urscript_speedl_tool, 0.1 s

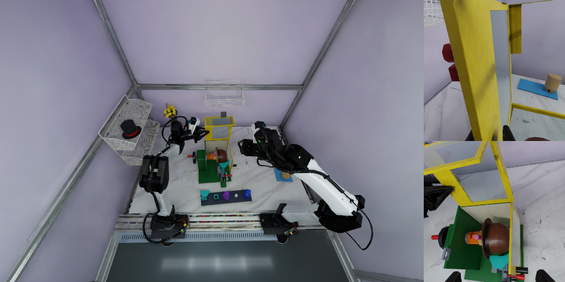R 163 521 398, -33 58 74, 93 32 17, 55. L -26 616 570, 95 2 30, 30 -10 -95, 17. Camera 892, 1 78 62, 100 -1 0

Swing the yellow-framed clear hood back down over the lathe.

speedl(in_tool([0.086, -0.067, 0.091, -0.24, 0.24, -0.20]), a=5) # right
rq_move(105) # right
speedl(in_tool([-0.003, -0.005, 0.000, 0.00, 0.00, 0.00]), a=5) # left
rq_move(211) # left
